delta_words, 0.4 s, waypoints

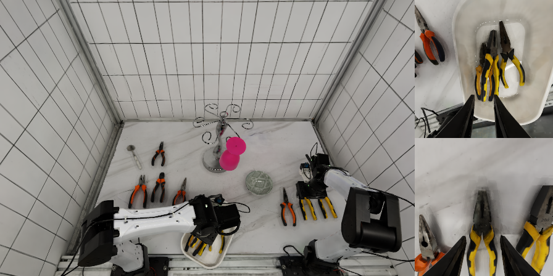R 417 860 401, 4 99 15, 100 -4 0, 52. L -25 776 232, -7 98 20, 84 16 -51, 29. Camera 884, -1 76 65, 100 1 0

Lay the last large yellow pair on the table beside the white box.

R up 14 near 3 tipaway 0 open 1 L right 1 down 49 away 13 tipnear 5 cw 3 tipleft 2 close 1
